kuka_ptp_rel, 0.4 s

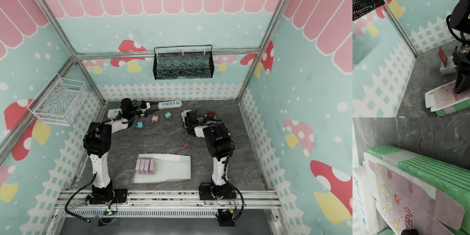R joints 17 111 57 15 5 95, 476 -178 43, 76 13 -64, -63 -11 -77, 0. L joints -15 123 78 46 63 31, 477 32 212, 22 -98 1, -83 -19 -53, 34. Camera -152 -93 922, 60 0 -80, -3 -100 -2

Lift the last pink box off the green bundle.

R: PTP_REL {A1 0.02, A2 -1.33, A3 -1.88, A4 0.58, A5 -0.06, A6 0.07}
R: GRIP(0.4)
L: GRIP(34.2)
